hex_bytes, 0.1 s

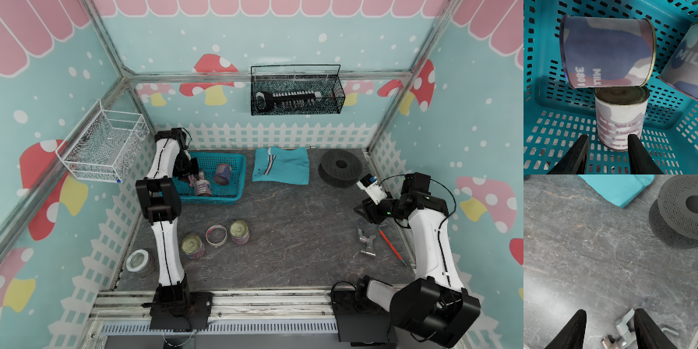R 355 673 387, -36 78 50, 81 0 58, 41. L -292 766 572, 13 99 1, 95 -13 29, 37. Camera 881, 1 79 62, 100 -1 0

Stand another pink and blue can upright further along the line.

8008008008008008008E18008008007F580880A980
